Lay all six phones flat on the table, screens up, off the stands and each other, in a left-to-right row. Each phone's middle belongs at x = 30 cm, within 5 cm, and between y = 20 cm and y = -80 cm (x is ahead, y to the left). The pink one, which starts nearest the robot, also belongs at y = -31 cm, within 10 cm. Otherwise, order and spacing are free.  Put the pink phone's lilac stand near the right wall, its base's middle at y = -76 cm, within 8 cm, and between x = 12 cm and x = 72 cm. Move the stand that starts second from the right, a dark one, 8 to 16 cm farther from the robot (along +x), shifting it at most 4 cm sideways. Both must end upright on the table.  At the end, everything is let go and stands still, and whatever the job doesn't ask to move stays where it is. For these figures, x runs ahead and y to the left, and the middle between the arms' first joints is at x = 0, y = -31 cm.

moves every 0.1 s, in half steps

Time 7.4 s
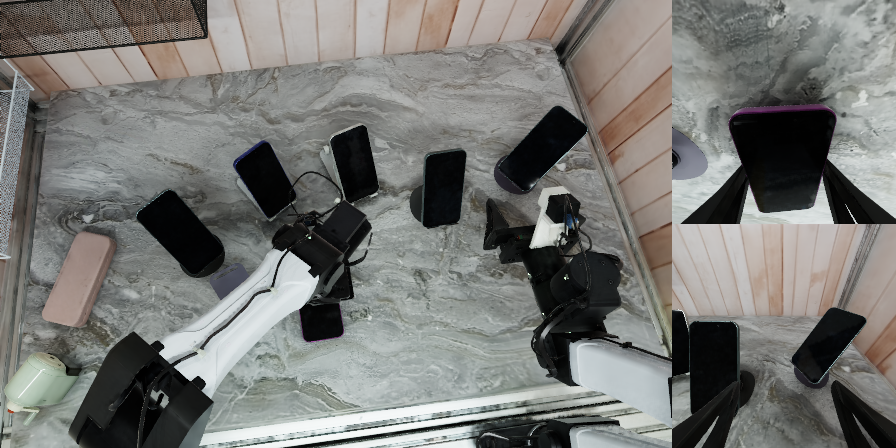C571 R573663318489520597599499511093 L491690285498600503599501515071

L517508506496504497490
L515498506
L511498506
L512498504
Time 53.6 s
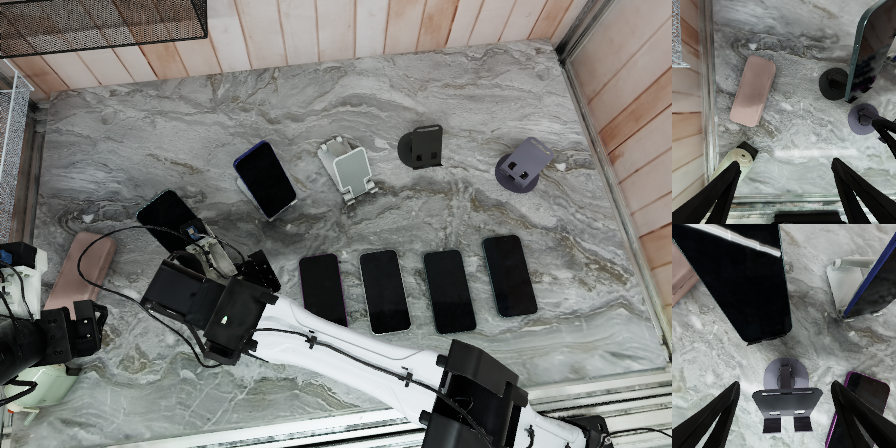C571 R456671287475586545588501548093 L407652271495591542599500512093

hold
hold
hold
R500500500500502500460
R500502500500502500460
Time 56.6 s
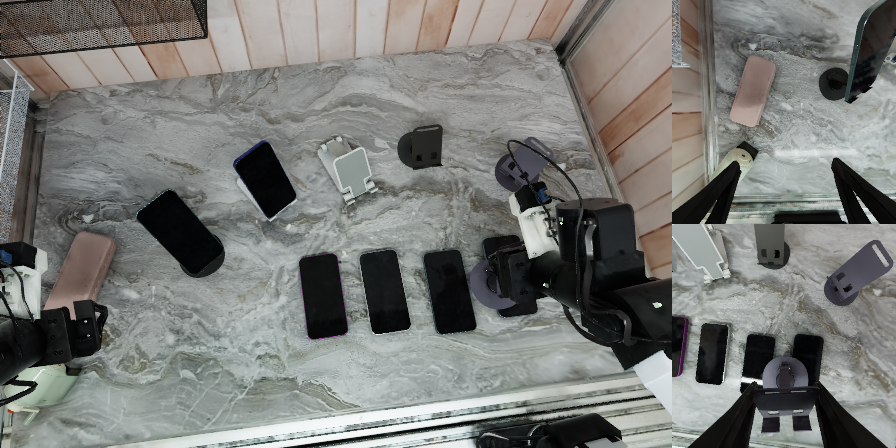C571 R568658293487587547597502523057 L407652271495591542599500512093

R635482550514488504490
R640474567518492500490
R650460589527498497490
R640466587531500494490
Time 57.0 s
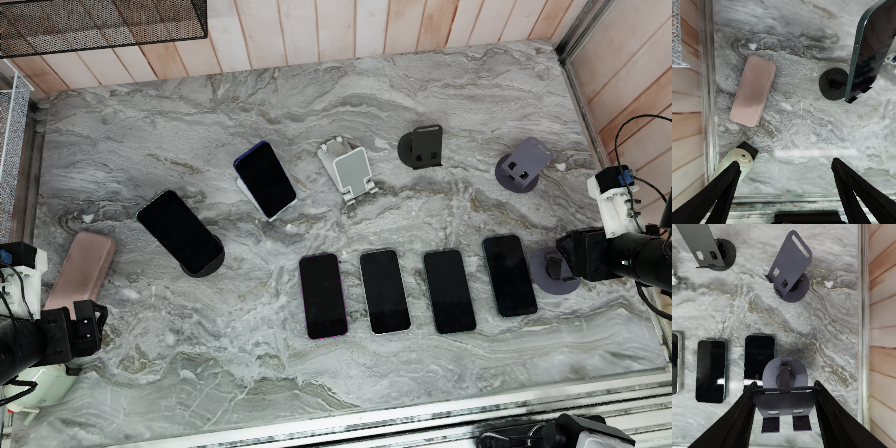C571 R595660300491588547599503513057 L407652271495591542599500512093

R629484578531502492490
R579520545521498497490
R540546521510496503490
R504542513505492505490
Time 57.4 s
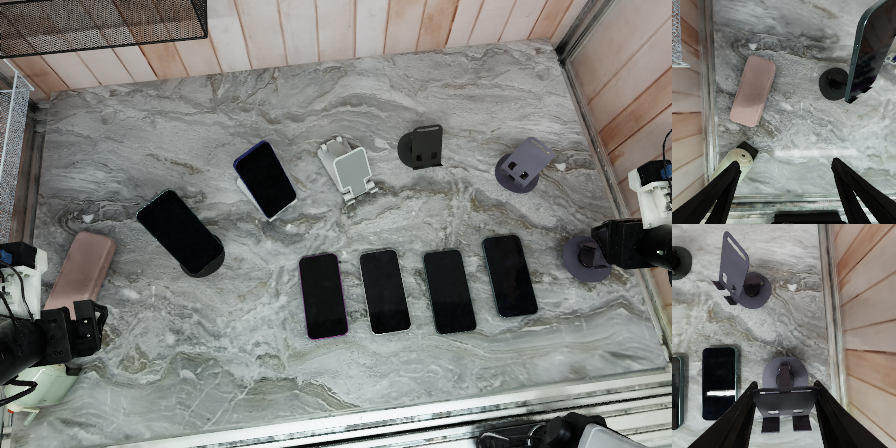C571 R610665304495586550600501508057 L407652271495591542599500512093

R489534505503492506490
R488510511507492505490
R492492515512492502490
R494486517512494502490
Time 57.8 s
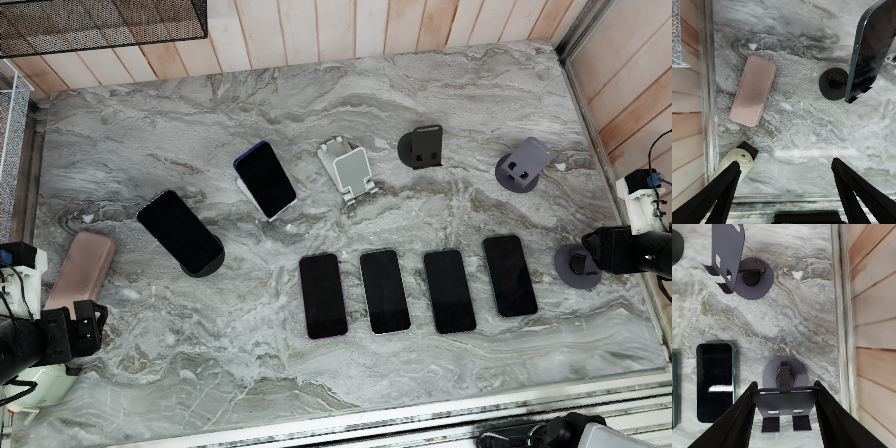C571 R609671303493588547600503509057 L407652271495591542599500512093

R494486515512494502490
R492488513510494503490
R492488511510494503490
R493490509508494503490
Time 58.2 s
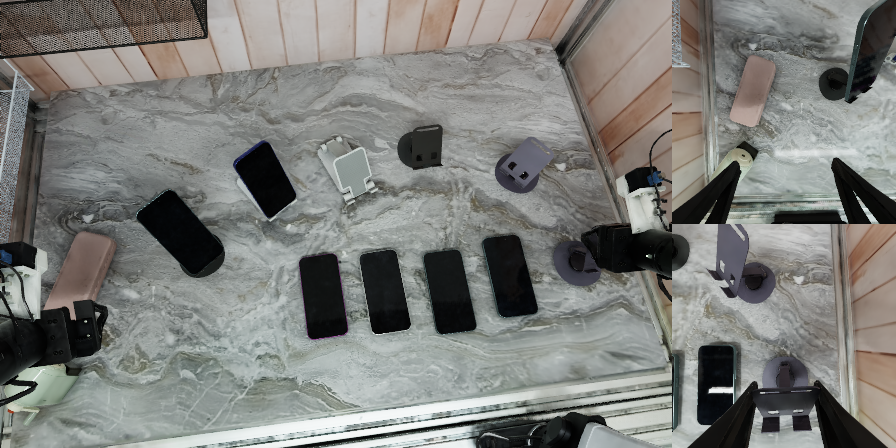C571 R609670304492587549599504510057 L407652271495591542599500512093

R495492507506496501490
R497494504
R500496502
R500496500
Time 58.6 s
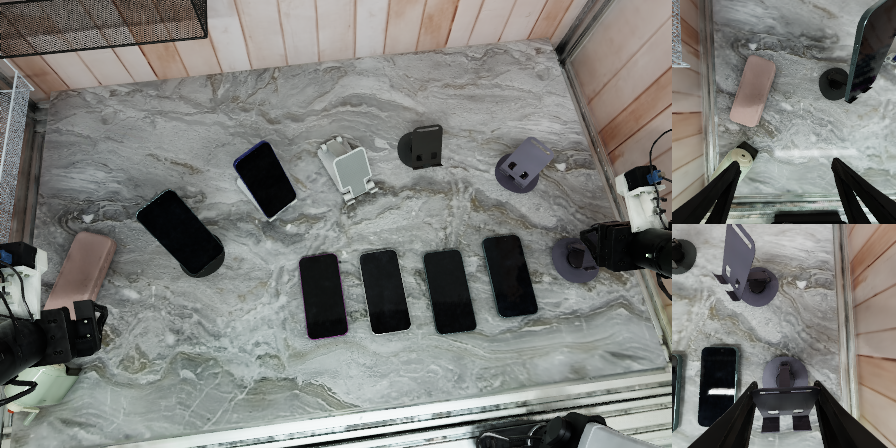C571 R608670305490586551599504512057 L407652271495591542599500512093

R500496500
R500496500
R502496500
R502496500
R502496500
R502496500
R502496500
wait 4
R500498500500500500538 L515502510504496501500
R500500498500500500538 L530504518510490501500
R503490494504502499528 L562506535520478503500
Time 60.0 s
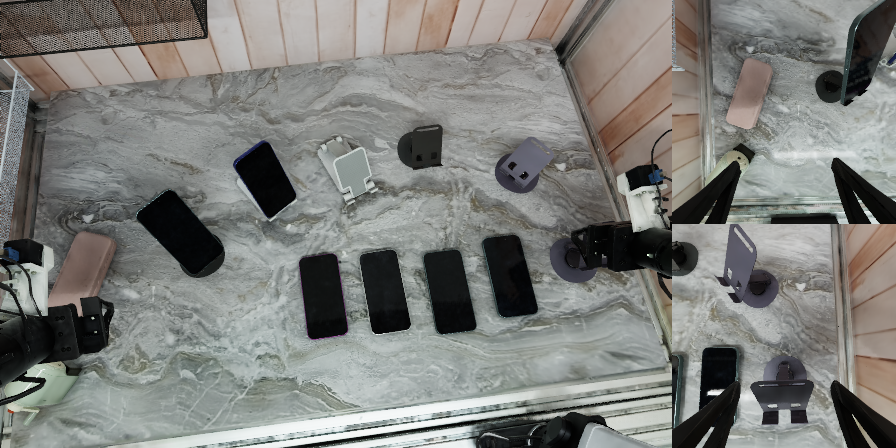C571 R608669305491585552599503512092 L411653272495590544599500513093

R504484488506504497500 L582508547528466504500
R503466476513506494500 L584496570548436506500
R503456466515506490500 L569484588564408506500
R488442438507506495500 L570482592572400504500
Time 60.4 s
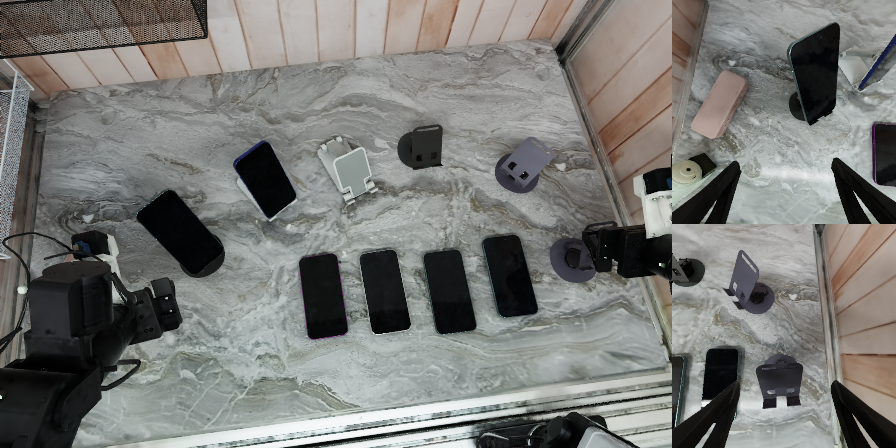C571 R609661302497580560600497509093 L431654281484581557596499528093

R473436414498504502500 L572482592574402502500
R466442425478498511500 L565506585552426505500
R462446449465492520500 L556520580533448508500
R476462485469490518500 L519502571523462507500
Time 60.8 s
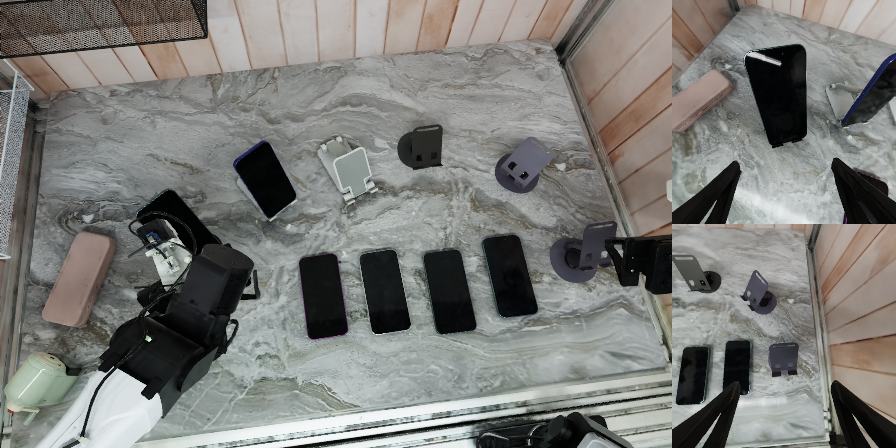C571 R608645295498580560600496508093 L446661292465570562586497552093

R481486493476492517500 L490490557519470507500
R480514487478494513500 L478482531516478504500
R481520489482496512500 L480482517511484506500
R485518494487496508500 L482486512509488505500
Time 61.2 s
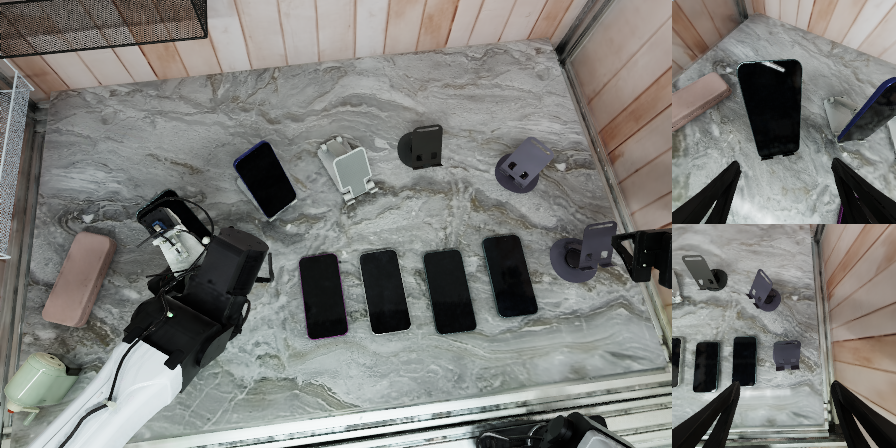C571 R607643294494583555600500510093 L446661297461568562582494557093

R488516496491496507500 L485486510507490507500
R490516499491496505500 L485488510505492507500
R490514501493496505500 L485488508505492507500
R492512501493498505500 L487492506503494506500
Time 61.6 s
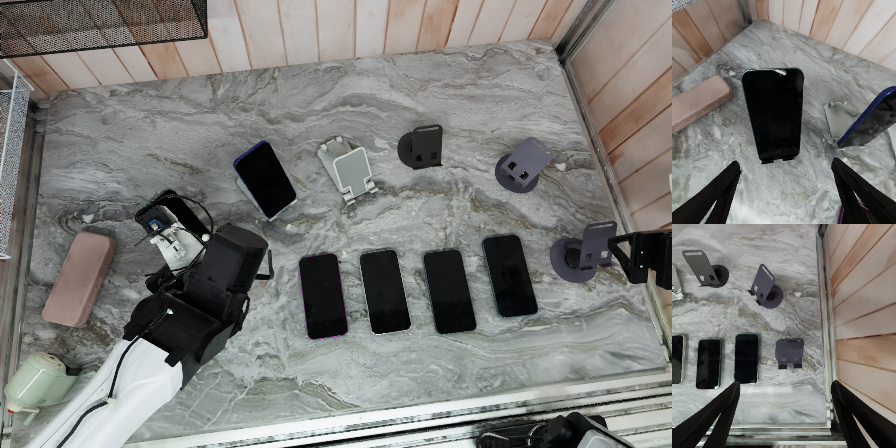C571 R606644294492585553599502511093 L445659298458566563580494560093

R494506499 L492496503501496504500
L496498501
hold
hold
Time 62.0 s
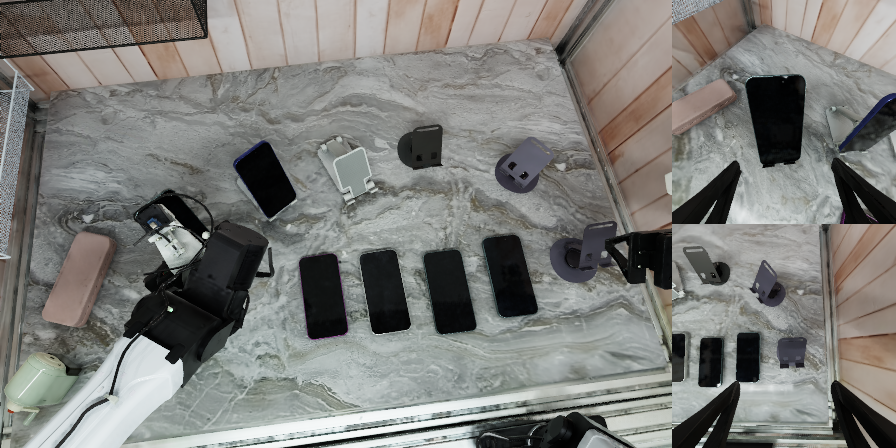C571 R606645294491585551599504511093 L444659298456564563579494561093

hold
hold
hold
hold
hold
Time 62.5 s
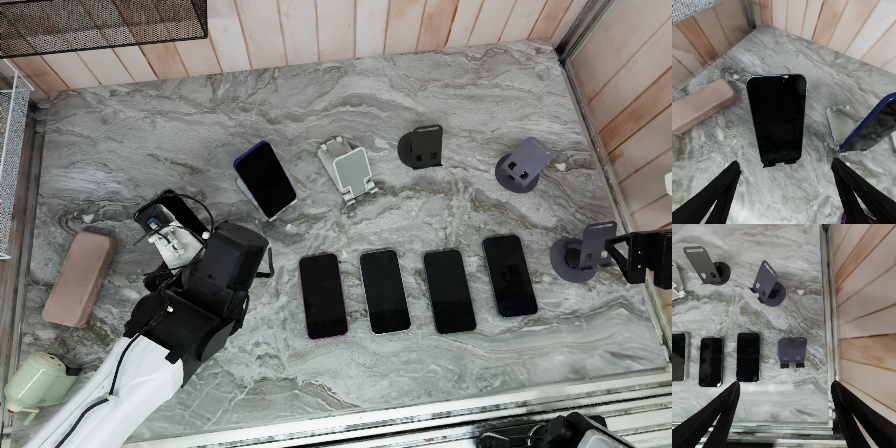C571 R606645294491585551599504511093 L444659298456565563579495561093

hold
L493508509498498500500
L485516520498496502500
L476524531496494503500
